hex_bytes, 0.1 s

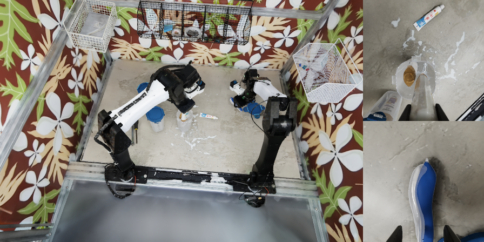R 342 911 594, -10 98 17, 86 0 52, 44. L 33 716 447, 27 95 18, 60 -2 -80, 24. Camera 944, 1 88 47, 100 -2 0

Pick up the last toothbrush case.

7FB80181D8047F780087F7FD80880F800800800CB4
